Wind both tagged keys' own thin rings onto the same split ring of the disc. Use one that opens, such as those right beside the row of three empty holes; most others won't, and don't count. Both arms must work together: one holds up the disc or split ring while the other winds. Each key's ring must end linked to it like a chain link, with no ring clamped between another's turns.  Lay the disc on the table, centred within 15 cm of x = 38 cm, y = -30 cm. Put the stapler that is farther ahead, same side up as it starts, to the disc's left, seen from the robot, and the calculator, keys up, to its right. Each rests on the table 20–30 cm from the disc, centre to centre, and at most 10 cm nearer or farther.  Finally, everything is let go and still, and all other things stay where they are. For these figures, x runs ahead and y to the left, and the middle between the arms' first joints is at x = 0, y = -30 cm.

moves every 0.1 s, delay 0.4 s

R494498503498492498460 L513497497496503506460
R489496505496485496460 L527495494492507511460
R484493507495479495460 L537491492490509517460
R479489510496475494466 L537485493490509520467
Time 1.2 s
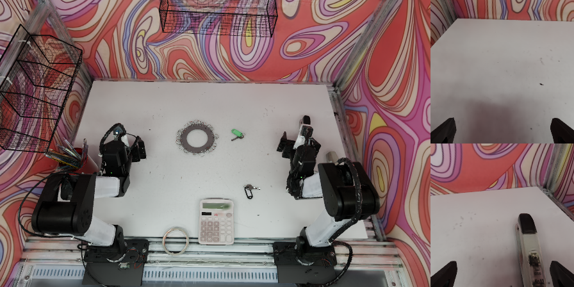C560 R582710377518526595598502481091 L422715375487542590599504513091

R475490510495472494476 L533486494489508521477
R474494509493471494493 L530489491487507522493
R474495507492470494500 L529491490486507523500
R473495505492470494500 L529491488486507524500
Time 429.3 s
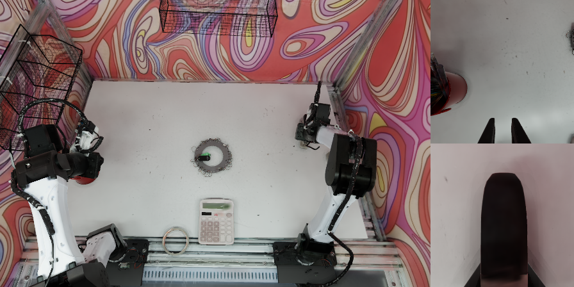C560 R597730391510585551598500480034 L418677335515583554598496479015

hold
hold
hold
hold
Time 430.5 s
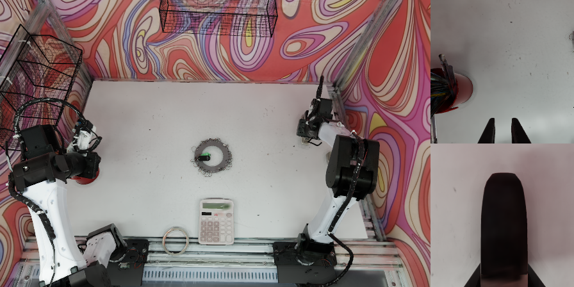C560 R597723392510585552598501480034 L416675335512582556598500480015

R455493480496491500490
R458495480497492500490
R460496479497493500490
R459498478497493500490
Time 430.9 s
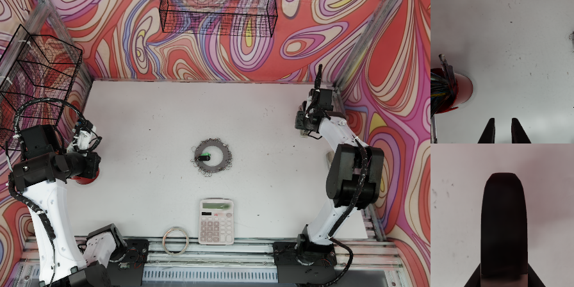C560 R588710392507584555599501487034 L416675335512582556598500480015

R472502481497496500490
R472502481497496500490
R470501480497496499490
R464500479497494499490
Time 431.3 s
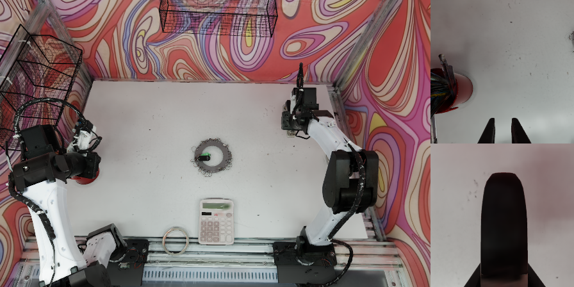C560 R573707390500584555600501499034 L416675335512582556598500479015

R471500481497495499490
R471500482497495500490
R470499482497495500490
R465496482498494500490
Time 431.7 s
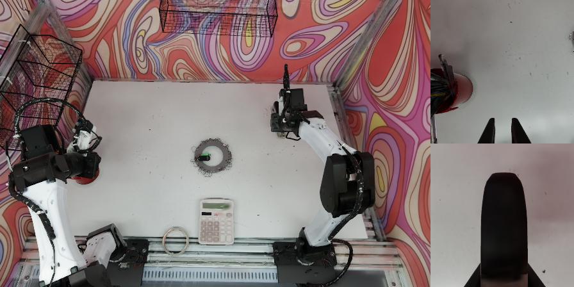C560 R562706387496584554600501506034 L416675335512582556598500479015

R471495485499495500490
R470492487500495500490
R469490489500495500490
R464488489501494500490
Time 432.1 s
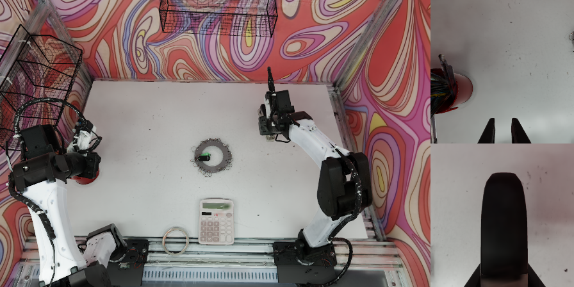C560 R551706384492585552599501514034 L416675335512582556598500479015

R471490491500496500490
R471495490499496499490
R470500489498496498490
R465502488498494498490
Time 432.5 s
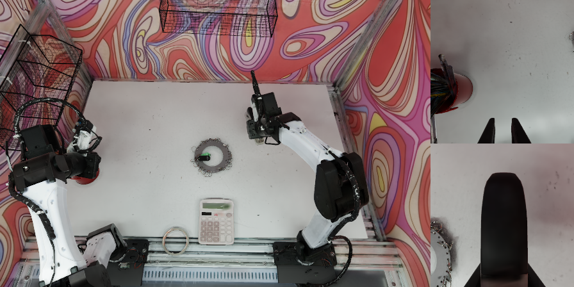C560 R539704380487585551597501523034 L416675335512582556598500479015

R472507490497495498490
R471511489497495498490
R470513489497495498490
R463512488497494498490
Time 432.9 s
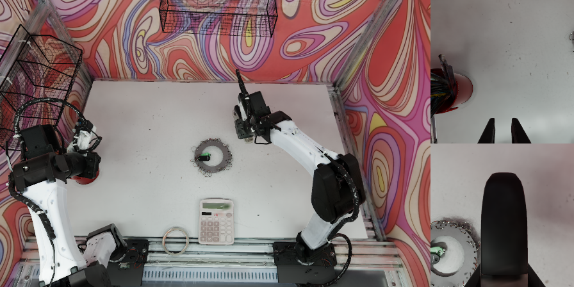C560 R526699378481583552595502532034 L416675335512582556598500479015

R471510490497495498490
R470511490498495498490
R470513491498495498490
R464516490498494498490
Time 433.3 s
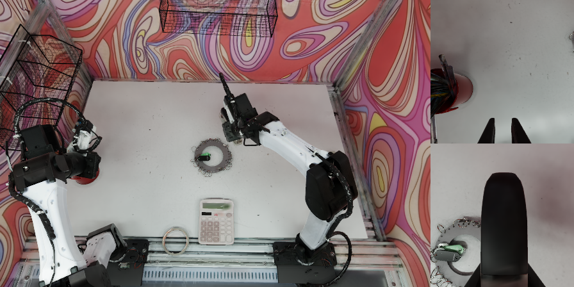C560 R517700376478584550592502538034 L416675335512582556598500479015

R472516491498496498490
R470515490498495498490
R468513492499495498490
R461513492499494499490
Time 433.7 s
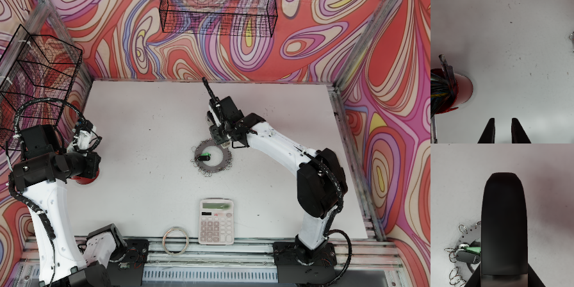C560 R505701374474584548589502545034 L416675335512582556598500479015

R470513491499495498490
R470515489498495498490
R469515491498494498490
R462516491499493498490
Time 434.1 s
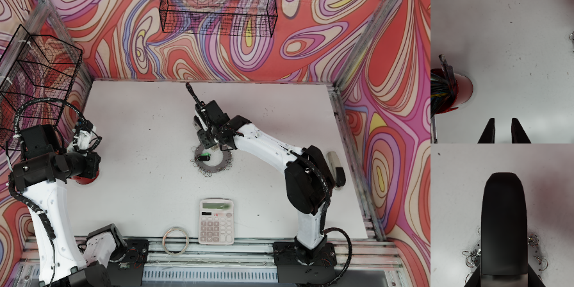C560 R494704371471584546585502552034 L416675335512582556598500479015

R470515490498494498490
R470517487498493497490
R469517487498493497490
R462518488498492497490
